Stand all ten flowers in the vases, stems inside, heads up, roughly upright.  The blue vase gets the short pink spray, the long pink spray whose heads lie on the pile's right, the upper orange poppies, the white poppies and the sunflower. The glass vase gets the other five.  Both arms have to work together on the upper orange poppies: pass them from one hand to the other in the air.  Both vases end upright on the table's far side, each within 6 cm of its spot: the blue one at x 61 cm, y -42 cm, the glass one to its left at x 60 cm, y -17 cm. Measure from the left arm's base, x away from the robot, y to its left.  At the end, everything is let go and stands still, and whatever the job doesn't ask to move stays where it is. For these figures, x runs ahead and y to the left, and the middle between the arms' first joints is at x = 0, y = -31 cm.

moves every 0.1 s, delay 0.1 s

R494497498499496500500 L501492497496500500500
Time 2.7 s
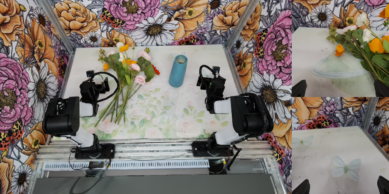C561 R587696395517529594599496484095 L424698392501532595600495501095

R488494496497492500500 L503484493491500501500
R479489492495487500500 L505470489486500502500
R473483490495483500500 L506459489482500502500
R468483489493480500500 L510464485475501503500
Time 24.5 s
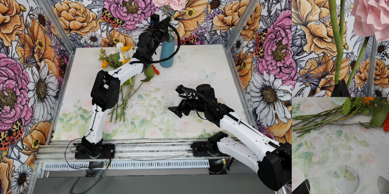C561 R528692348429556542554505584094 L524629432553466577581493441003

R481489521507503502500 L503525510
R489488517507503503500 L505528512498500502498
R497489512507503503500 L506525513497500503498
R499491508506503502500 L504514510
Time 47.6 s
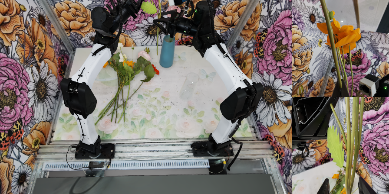C561 R505610404411502545545502589041 L497582410577452542532473409001

R498503506500500500495
R498502505500500500495
R498503505500500500490
R498504505500500500490
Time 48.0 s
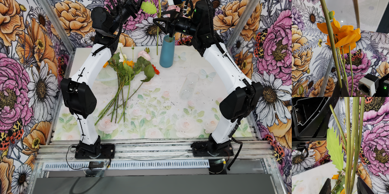C561 R505610405411502545545502589032 L497582410577452542532473409001

R498505504499500500490
R499502503500500500490
R500499501501500500490
R500497500501500500490
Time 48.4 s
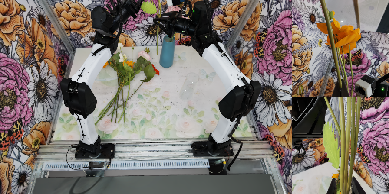C561 R504612406411503545545502589019 L497582410577452542532473409001

R500497499501500500491
R500498499501500500493
R500500500500500500495
R500501499500499500495
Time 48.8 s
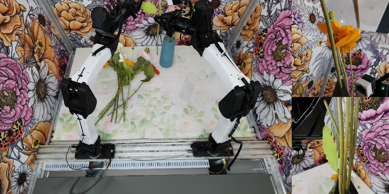C561 R504611406411502546546502589007 L497582410577452542532473409001

R499500498500499500495
R499500499500499500495
R500500499500500500495
R500501499500499500505
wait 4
L500500499500500500534
L500500499500500500534
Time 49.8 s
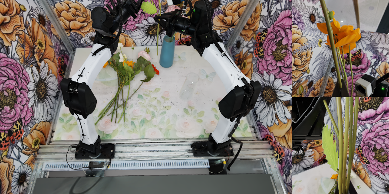C561 R504611406411502545545502589006 L497582410577452542532473409012

L500500499500500500523
hold
R501501502
R501501502
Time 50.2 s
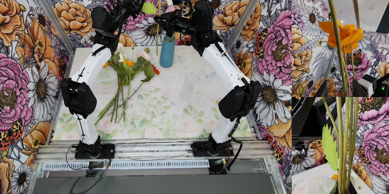C561 R504611406410502544544501590006 L497582410577452542532472409035

R501501502
R501501502
L490508494
L481516489
L472524484
L466522480502500501500
L466519478503501500500
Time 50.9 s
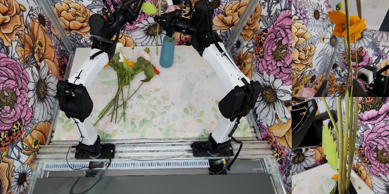C561 R504611406410502544544501590006 L491591408577454545534469411035

R508499505501502501500 L471522476500501503500
R515498509503503501500 L476527477497501506500
R517497510504503502500 L482527480496500507500
R526494515506504502500 L488530485492499511500
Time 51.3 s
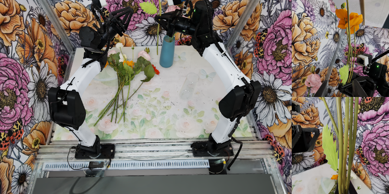C561 R506611408411501546546500589006 L481598401577458548537468413035

R532491517508504503500 L493536490487497514500
R535490519509504504500 L495545494483495518500
R535492521509504504500 L495552497480494519500
R529496524507503504500 L495558500478494521500
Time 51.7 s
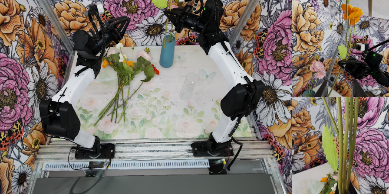C561 R518608414415494552552494585006 L479604396579473554544465418035

R524498526506503503500 L494564502476494521500
R518500529504503503500 L493567502475493521500
R515496529503503502500 L492566500475492521500
R513491528503503502500 L491563498476492521500
